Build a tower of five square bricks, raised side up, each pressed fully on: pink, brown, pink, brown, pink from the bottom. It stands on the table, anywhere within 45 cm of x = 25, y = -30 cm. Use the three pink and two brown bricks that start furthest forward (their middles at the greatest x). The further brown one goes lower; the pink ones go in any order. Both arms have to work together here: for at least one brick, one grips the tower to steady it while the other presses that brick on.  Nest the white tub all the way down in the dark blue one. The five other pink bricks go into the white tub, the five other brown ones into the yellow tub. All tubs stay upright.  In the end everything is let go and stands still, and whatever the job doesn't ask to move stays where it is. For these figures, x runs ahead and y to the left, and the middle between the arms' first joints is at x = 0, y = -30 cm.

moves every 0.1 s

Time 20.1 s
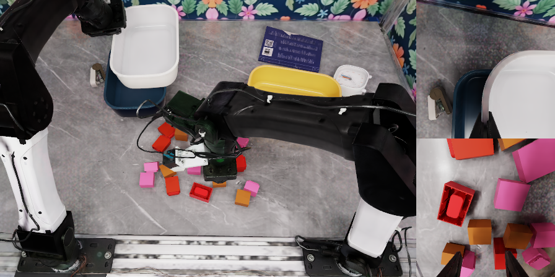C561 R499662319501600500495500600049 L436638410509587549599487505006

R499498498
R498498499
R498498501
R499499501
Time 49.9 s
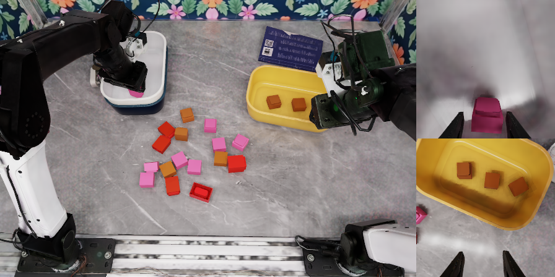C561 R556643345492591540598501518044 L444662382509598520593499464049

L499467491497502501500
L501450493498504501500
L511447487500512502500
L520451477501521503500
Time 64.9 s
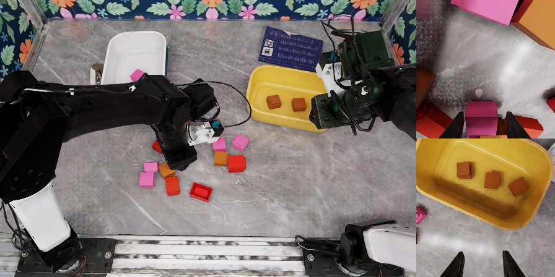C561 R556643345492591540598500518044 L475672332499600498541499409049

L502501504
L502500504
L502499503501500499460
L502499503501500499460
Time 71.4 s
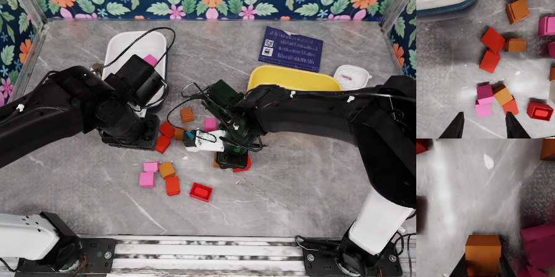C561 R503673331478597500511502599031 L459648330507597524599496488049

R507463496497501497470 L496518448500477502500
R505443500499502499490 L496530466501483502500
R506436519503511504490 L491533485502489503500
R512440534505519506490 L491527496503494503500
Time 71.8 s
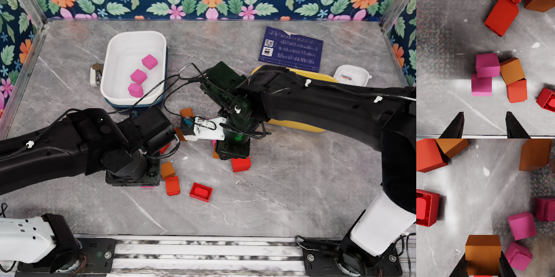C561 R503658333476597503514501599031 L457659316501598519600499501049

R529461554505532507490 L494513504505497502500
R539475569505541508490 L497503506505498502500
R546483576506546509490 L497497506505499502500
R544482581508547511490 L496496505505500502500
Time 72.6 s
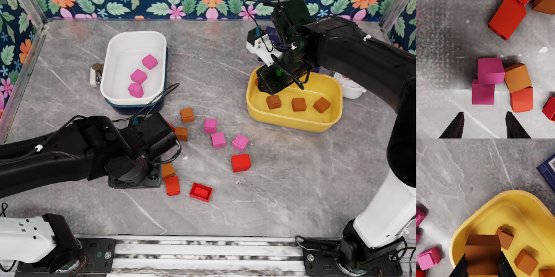C561 R530651375477591535583500555031 L457662317499597523600500503049

R519523549508523506490 L498497501
R510534535507514504490 L498498500
R505538519505508502490
R505538511503505501490
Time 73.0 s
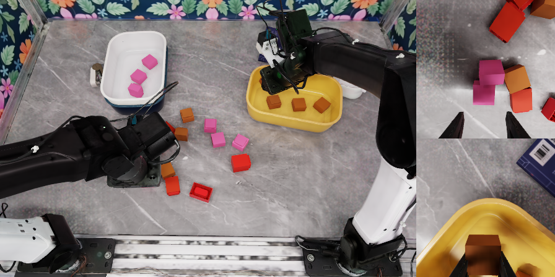C561 R534662381480590539590501544031 L457661317500597524600500503049

R504526508502504500490
R504516509502503500490
R503507510503503500490
R504505508502503500490
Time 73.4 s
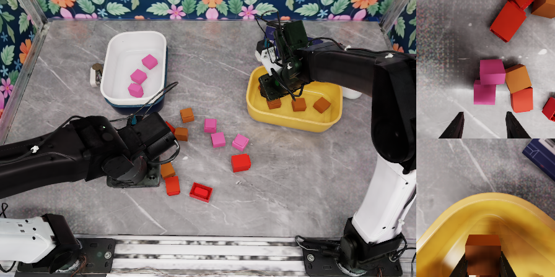C561 R534667382480590539590501543031 L457661317499597524600500503049

R504504506502503500490
R504504506501503499490
R504504505
R504503506
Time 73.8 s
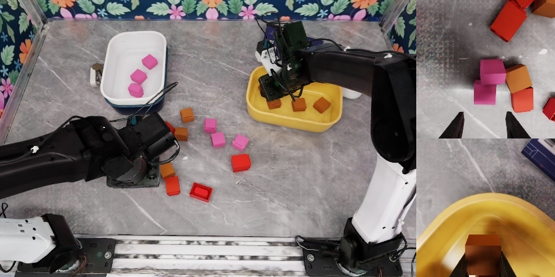C561 R534668382480590540590501543031 L456661317499597524600500503049

R504502505
R502500505
R502498504
R501498503
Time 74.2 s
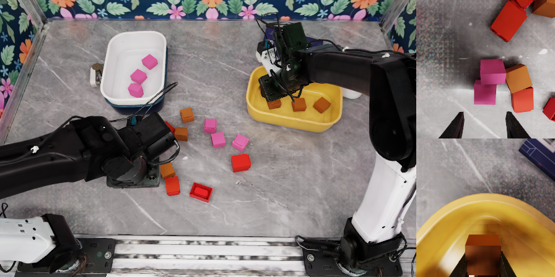C561 R535669382481590540591500541031 L456661317499597524600500503049

R501498503
R500498502
R499498502
R499498502
R499498502
hold
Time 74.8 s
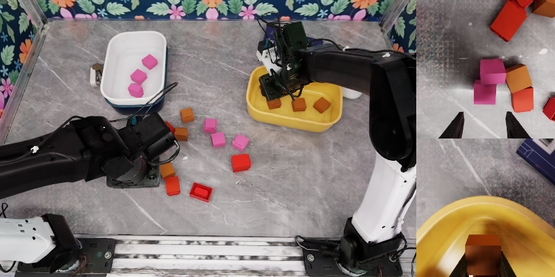C561 R535669383482589541591500541031 L456661317499597524600500503049

hold
hold
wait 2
R500500499500499500519 L503504503501501499500
R500500499500499500519 L506509507502501498500
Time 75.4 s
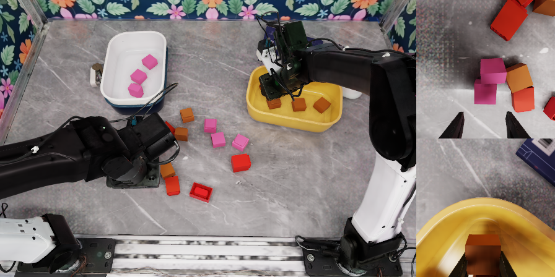C561 R535668383482589541591500541040 L456661317499597523600500502049

R501494495498500500518 L505519509502502498500
R502489491496499499500 L505527510502502498500
R503469489495500499500 L501528508501501500500
R503451488495500499500 L501523507500500500500
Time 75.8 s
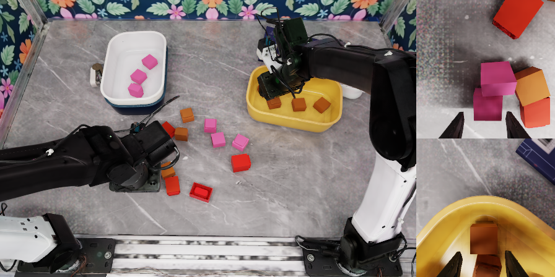C561 R535665383482591538591501541049 L455669317499597523600501500049

R502431491 L503512507
R502420492500499500500 L502506506
R502432494501499501500 L502503504
R502449493501499501500 L501502503
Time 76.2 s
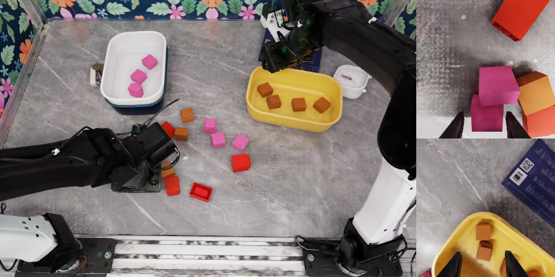C561 R534642386481588543591500541049 L456671318500597524600500500049

R502475490 L501502503
R502490488 L501502503
R502496489 L501502503
R501496491 L500502502
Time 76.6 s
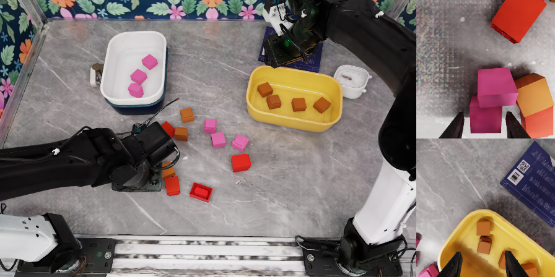C561 R535639385482589541591500540049 L456671319500597524600500500049

R500494493 L500502501499500501460
R500494494 L500501500499500501460
R500494495 L500500500499500501469
R500494496 L500500500500500501470
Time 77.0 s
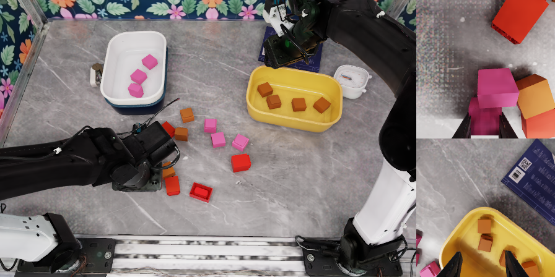C561 R535639384481590540591501541049 L456672319500597524600500500030

R500495497 L500500500500500501470
R500498498 L496493497498500503490
R500502499 L491486493496500505490
R500504499 L491466493496500505490
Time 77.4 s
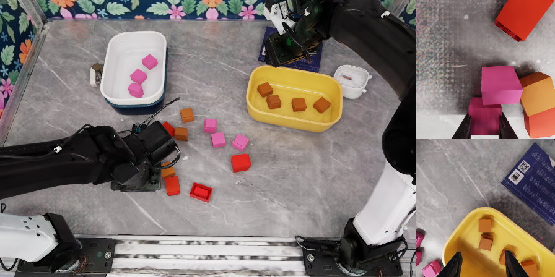C561 R534637384481589541591501541049 L455670318497598521600503500030

R500503499 L492449494497500503490
R500503499 L496434500500500501490
R500503499 L497430502502500500490
R500503499 L493442517503497500490
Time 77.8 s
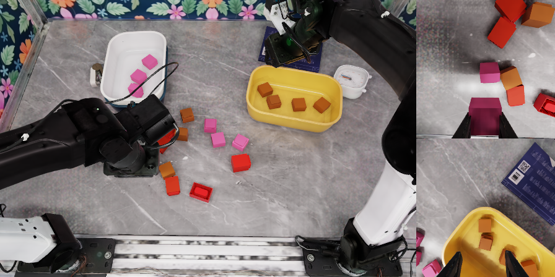C561 R535637384481589541591501541049 L457651321499597523600500501030

R500503500 L489454532504494501490
R500502500 L482473554506488502490
L481485568507485504490
L478493577508483504490
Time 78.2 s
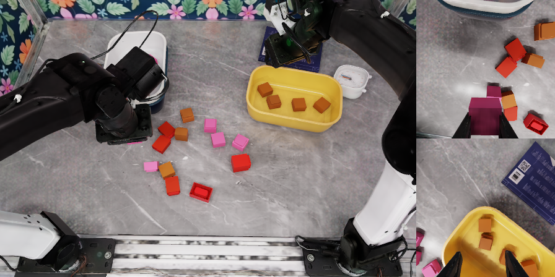C561 R535637383481589541591501541049 L452644337494597525599502517030

L479492582510482504490
L480490584512482503490
L480489584512482504490
L479490582511481504490
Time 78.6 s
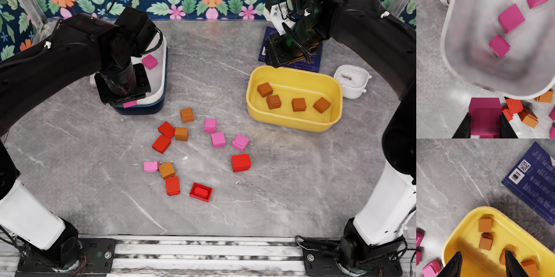C561 R535637383481589541591501541049 L446645363485595528593504537030

L477491581510480505490
L477491580510479505490
L476491579510479505490
L480500570510481504490
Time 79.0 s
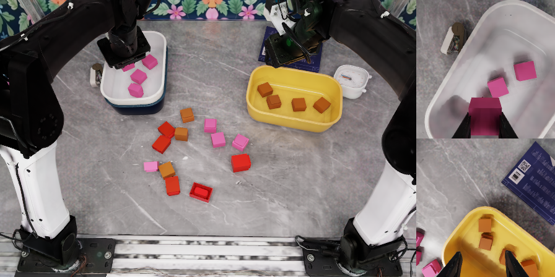C561 R535637383481589541591501541049 L441645392477591533584502555030

L483508561510484503490
L488523539507489503490
L493531525506493502490
L496530511504496502490
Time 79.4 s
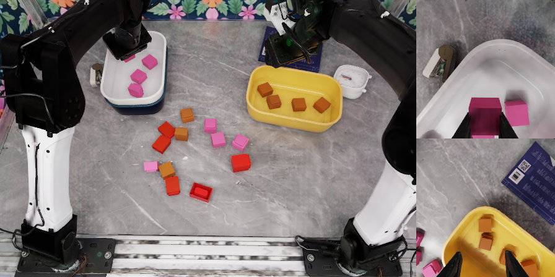C561 R535637383481589541591501541049 L438654403472590534578501562030

L497528506503497502490
L496521504503497502490
L496515502502497502490
L496508502502498502490
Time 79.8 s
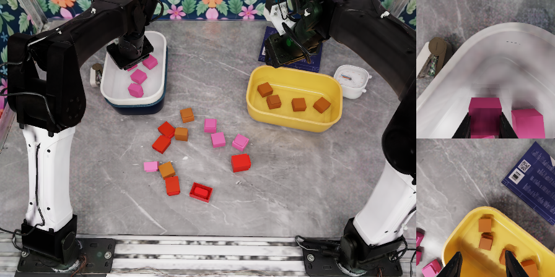C561 R535637383481589541591501541049 L438661403472590533578501563030

L497502504503498502490
L497501503502498502490
L496500502502498502490
L496500502501498502490
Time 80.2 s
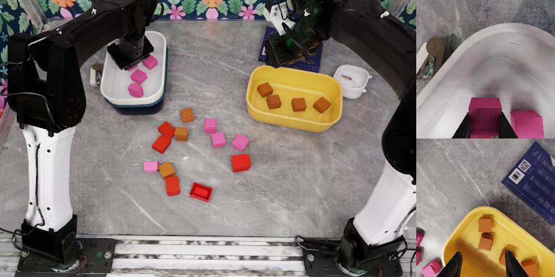C561 R535638383481589541591501541049 L438661403472590534578501563030

L496501502501498502490
L497500501501498502490
L498500501
L498499501
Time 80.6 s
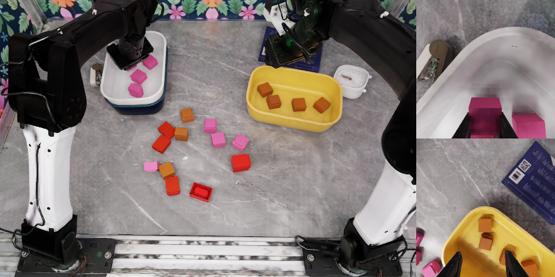C561 R535638383481589541591501541049 L437661404470589534577501564030

hold
hold
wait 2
R494503494500502500500 L501500500500500500520
R488505488499504499500 L501500500500500500520
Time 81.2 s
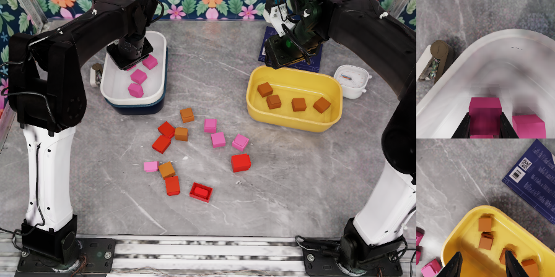C561 R535639382482590539591501541049 L437661404469589534576501565040

R472509472498505499500 L500493496498500500518
R456507460499505499500 L499485493496501501500
R446506449499505500500 L500465494498503500500
R443502447500506500500 L502449496500506499500
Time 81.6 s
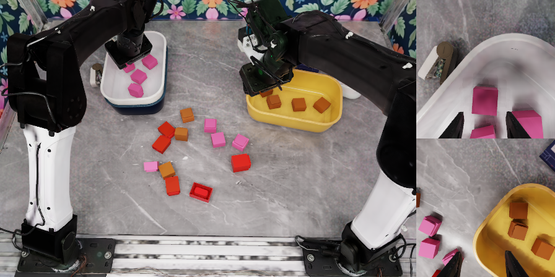C561 R519648367485594531590500543049 L437657403469589533577503564049

R444501448500508501500 L504447484502516499500
R445504448500508501500 L506447470503526498500
R446508446498509500500 L504458441501537497500
R447511445497509499500 L506465429502545496500
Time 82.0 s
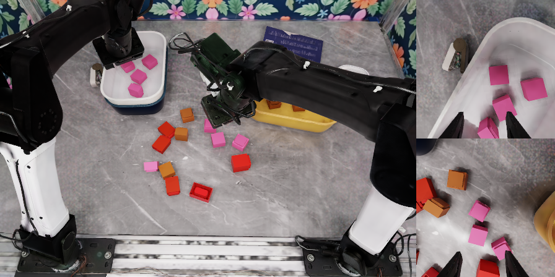C561 R498651348486595528590501545049 L435648389476590536589505546049

R447516445496508498500 L505476419501549496500
R446517446495508497500 L506483419501550496500
R445512450497507498500 L506487423501548495500
R445509453497506499500 L506489425501546495500
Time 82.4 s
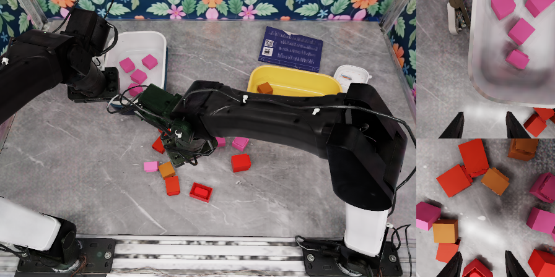C561 R479660328490597521589499545049 L432645360495592538600504504049

R458505465499505500500 L506489445503535495500
R469502476500504500500 L505491460503525496500
R485497490501504500500 L507494479502516496500
R493493499502504500500 L507497489501510497500
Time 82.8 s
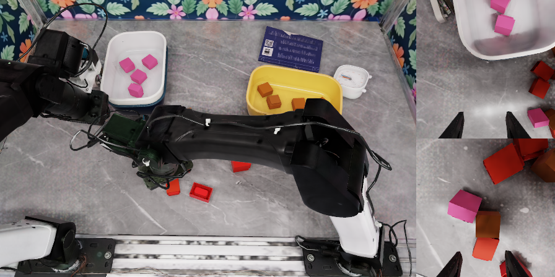C561 R469663319491598518589500546049 L431643349505592540599502483049

R499492504502504500500 L508497494501507497500
R499493505502504500500 L507496496501505497500
R499493505502503501500 L506496496501504497500
R498493505503503501500 L506496496501504497500
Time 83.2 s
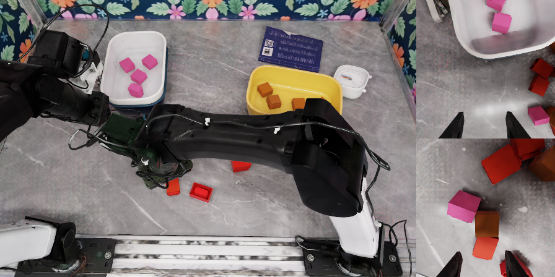C561 R469662319491598519590500544049 L431643348506592540598502481049

R499494504502503501500 L505496496501503497500
R499495503 L504497497501502498500
R499497502 L502499498
hold
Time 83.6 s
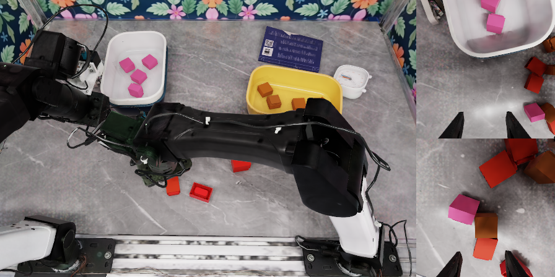C561 R468661320491597520591499542049 L432642347509591540598500479049

hold
hold
hold
R503501497495498497500 L489500496500495500500
R506503494489497493500 L478501492499491500500
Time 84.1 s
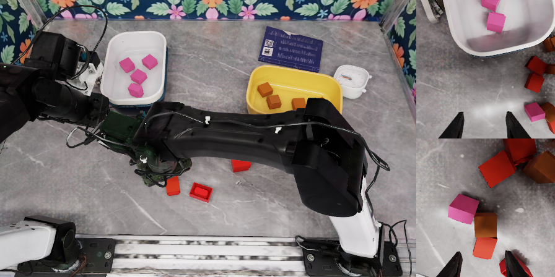C561 R468660320492598519591499542049 L431642347508591540598500480049

R502508496483497491500 L456500484499481500500
R501516499479497489500 L441499479500475500500
R501527501482497491500 L445500481500476500500
R501534499486497494500 L458500485500481500500
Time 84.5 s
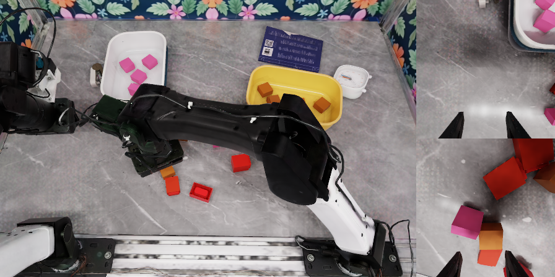C561 R466664324497600506591500541049 L413641342498591542600500506049

R505531494490497495500 L479501493499491500500
R502525494494497498500 L491502497499496500500
R501516493496497499500 L498501499
R502511493497497499500
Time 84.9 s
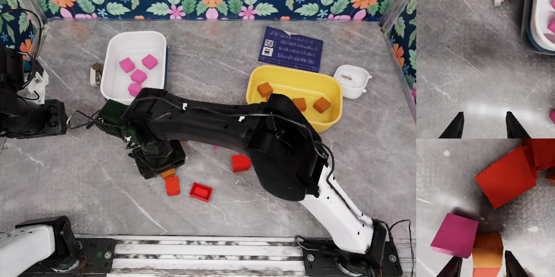C561 R466670324500600502591499541049 L410642341495591541599500511049

R503510493496497499500
R504510493496497498500
R504509493496497498500
R504509493497497498500
R504509493497497498500
R504509494497498498500
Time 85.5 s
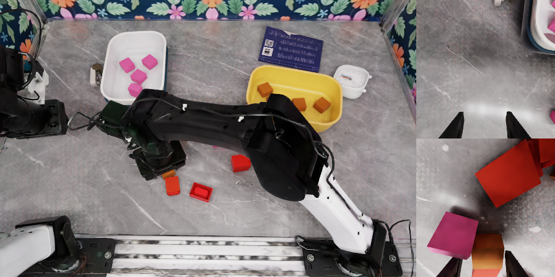C561 R467671323500600501591499542049 L410642341495591541599500511049

R502506496498499499479
R500503498499499500479
R500501499500499500489
hold
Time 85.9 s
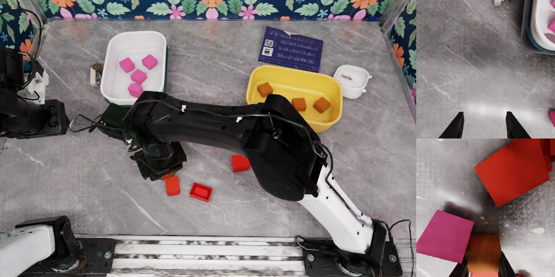C561 R467672323501600499590499543031 L410642341495591541599500511049

hold
hold
R500500499500500500469
R500500499500500500469
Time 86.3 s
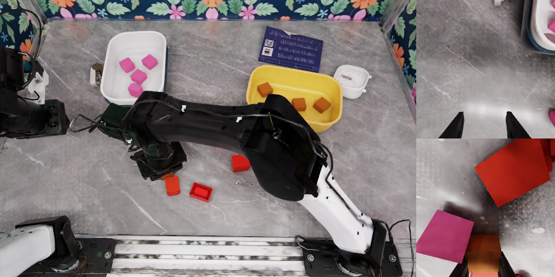C561 R467672323501600499590499543031 L410642341495591541599500511049

R500500499500500500470
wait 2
R500500500
R499500502
R498499503499500499490
R496497504
R497493503
R499489503
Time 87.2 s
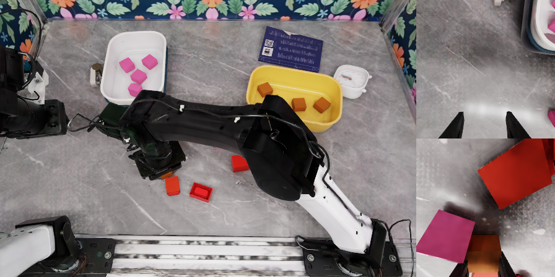C561 R467672323502600499590499544031 L410642341495591541599500512049

R502480502499501498490
R504473501
R504458504500499500490
R506448506501498500490
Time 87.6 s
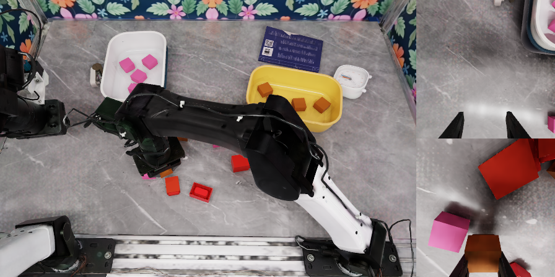C561 R467666323503600498590498544031 L410642341495591541599500512049

R515444520503495504490
R526449532505492507490
R551463544506490506490
R563469554508489507490
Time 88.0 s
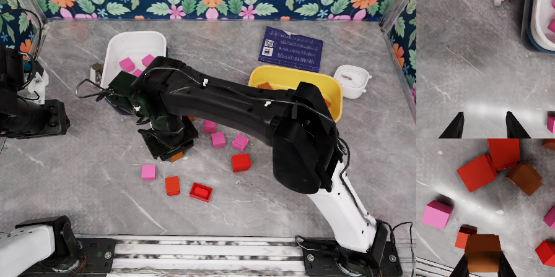C561 R478657330501600499587500550030 L410642341495591541599500512049

R566473556509488508490
R563476556510487509490
R561478554510485509490
R562480554510485509490
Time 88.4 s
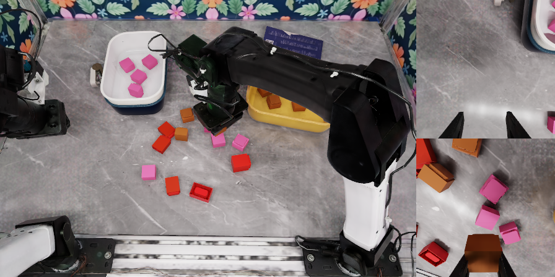C561 R503654345497600502583501556030 L410642341495591541599500512049

R562480553510484508490
R562480552510484508490
R562480551510484508490
R562480549509484508490
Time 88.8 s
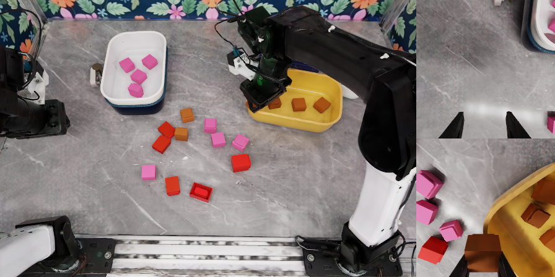C561 R526653361492599506577502563030 L410642341495591541599500512049

R562480550510485508490
R561480552511485508490
R549489551512488507490
R540504549512491506490
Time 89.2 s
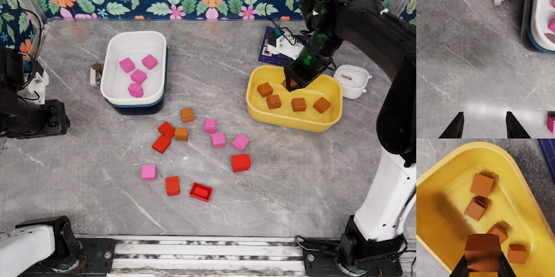C561 R549652375486598513573501568030 L410642341495591541599500512049

R522524533508493504490
R508535522507495504490
R500535511504497503490
R498530507503499503490
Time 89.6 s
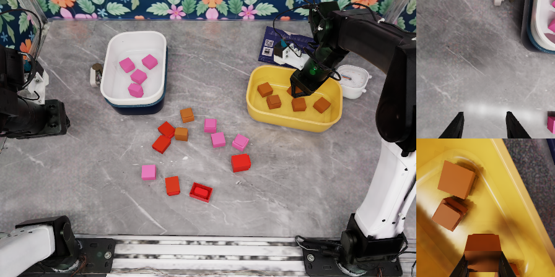C561 R553664378484598513570502571030 L410642341495591541599500512049

R498517509503500503490
R500512506
R501507503
R500500505
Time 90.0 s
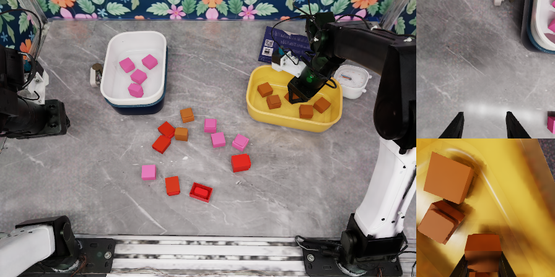C561 R553670377484598513570502572030 L410642341495591541599500512049

R499495507
R499495507
R500495506
R500495505
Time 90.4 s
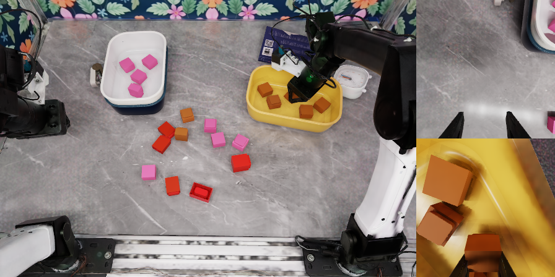C561 R553670378484598514570501572031 L410642341495591541599500512049

R499495505
R500495504
R500495504
R501495504
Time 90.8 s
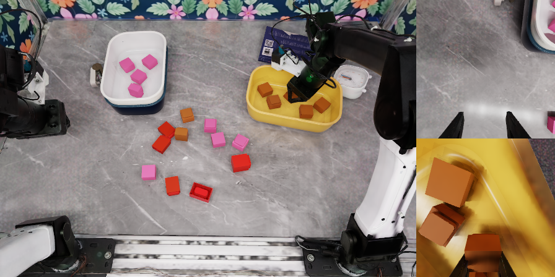C561 R553670378482597514570502572031 L410642341495591541599500512049

R501496504
R500496504
R500497502
R500498501
